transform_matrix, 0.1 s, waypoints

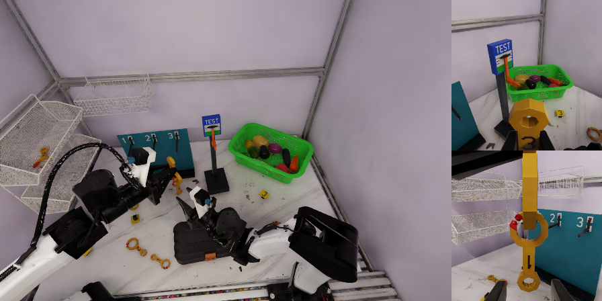R 246 41 245, 70 69 16, 70 -71 1, 38. L 260 66 362, 70 -70 -12, -71 -71 0, 15. Camera -126 -65 822, 69 -5 -72, -8 -100 -1
right matrix: -0.120 0.703 0.701 0.246 -0.111 -0.711 0.694 0.041 0.987 0.005 0.163 0.245; gripper: 0.038
left matrix: 0.081 -0.709 0.701 0.260 -0.084 -0.705 -0.704 0.066 0.993 -0.002 -0.117 0.362; gripper: 0.015

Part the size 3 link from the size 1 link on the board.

right matrix: -0.131 0.705 0.697 0.261 -0.138 -0.709 0.691 0.054 0.982 -0.006 0.190 0.261
left matrix: 0.083 -0.702 0.707 0.260 -0.083 -0.712 -0.697 0.066 0.993 -0.001 -0.117 0.362; gripper: 0.000
